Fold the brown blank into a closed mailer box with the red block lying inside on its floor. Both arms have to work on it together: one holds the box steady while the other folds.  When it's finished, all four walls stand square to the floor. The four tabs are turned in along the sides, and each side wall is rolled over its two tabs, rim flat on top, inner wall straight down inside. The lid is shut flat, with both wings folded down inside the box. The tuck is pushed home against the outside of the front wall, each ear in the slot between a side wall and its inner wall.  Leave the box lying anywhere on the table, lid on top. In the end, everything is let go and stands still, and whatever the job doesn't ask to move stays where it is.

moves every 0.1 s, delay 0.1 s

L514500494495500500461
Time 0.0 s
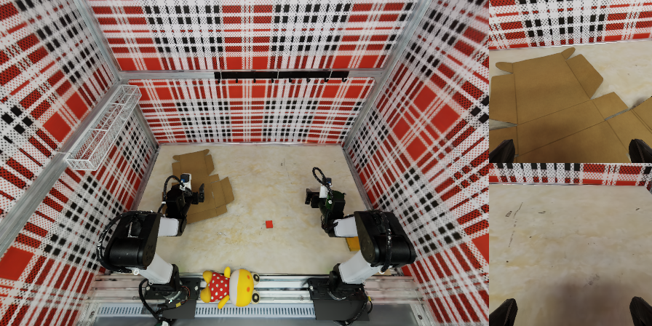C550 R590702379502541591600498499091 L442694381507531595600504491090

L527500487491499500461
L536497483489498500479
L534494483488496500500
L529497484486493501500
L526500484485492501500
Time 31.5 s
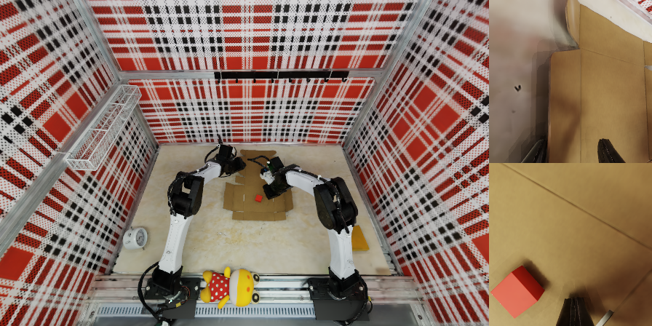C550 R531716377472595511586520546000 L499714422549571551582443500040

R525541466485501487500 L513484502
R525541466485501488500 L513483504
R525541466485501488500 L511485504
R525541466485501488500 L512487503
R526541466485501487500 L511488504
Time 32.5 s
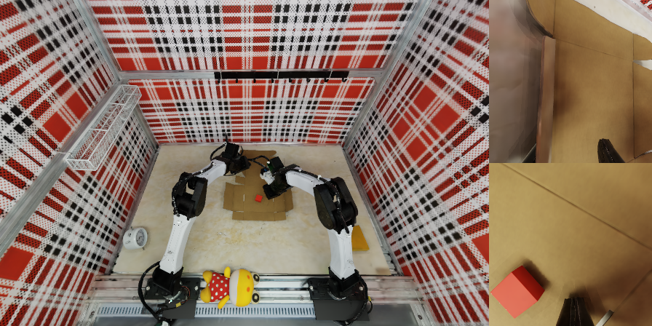C550 R531716377472595511586520546000 L505712421548572550583445501040

R525541466485501488500 L507489505
R526541466485501487500 L506489505503500499500
R526541466485501487500 L506488505503500499500
R526541466485501487500 L506488505503501499500
R525541466485501488500 L506488505503501499500
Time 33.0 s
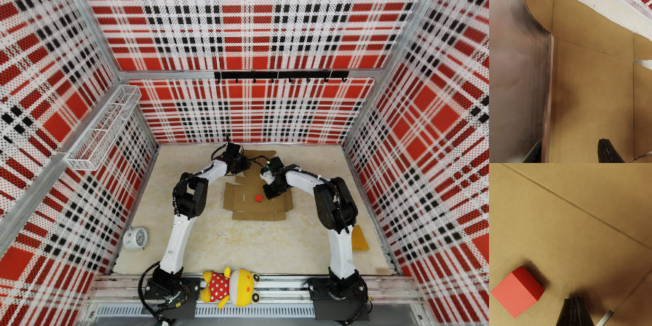C550 R531716377472595511586520546000 L506712421547573550583445501040

R525541466485501488500 L506488505503501499500
R525541466485501487500 L506489505503501499500
R526541466485501487500 L505491503503501499500
R526541466485501487500 L503495502
R525541466485501488500
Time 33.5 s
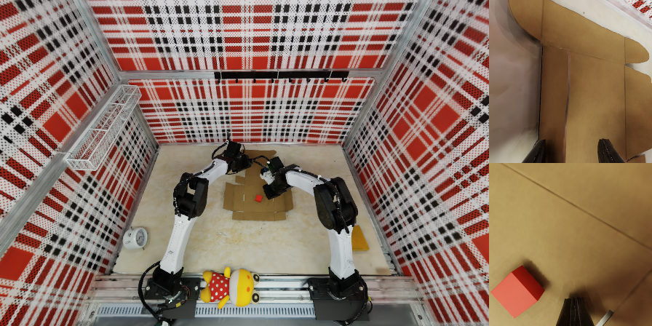C550 R531716377472595511586520546000 L507709422548572551583444500040

R525541466485501488500
R525541466485501488500
R526541466485501487500
R526541466485501487500 L505499501
R526541466485501487500 L510499501
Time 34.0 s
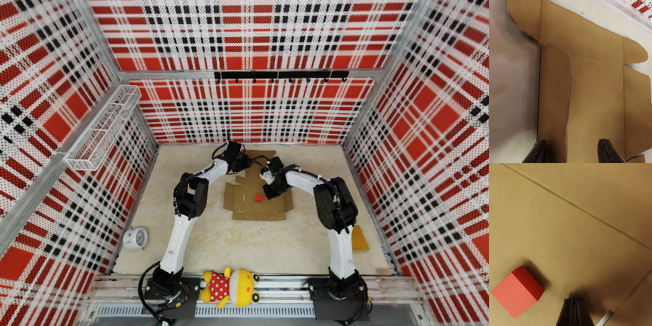C550 R531716377472595511586520546000 L507709422548571551583444500040

R525541466485501488500 L510499501
R525541466485501488500 L509500501
R525541466485501488500 L495492498
R526541466485501487500 L483482496
R526541466485501487500 L473482485495501501500
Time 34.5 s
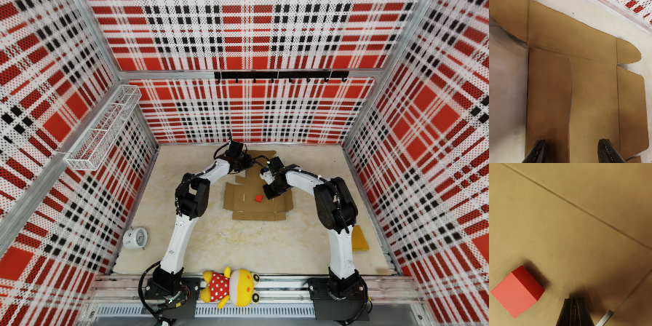C550 R531716377472595511586520546000 L510709422549570552583444498040

R526541466485501487500 L466483472491505502500
R525541466485501488500 L468480475492504502500
R525541466485501488500 L467479473491506502500
R525541466485501488500 L468482467489508502500
R525541466485501487500 L473489467489507502500
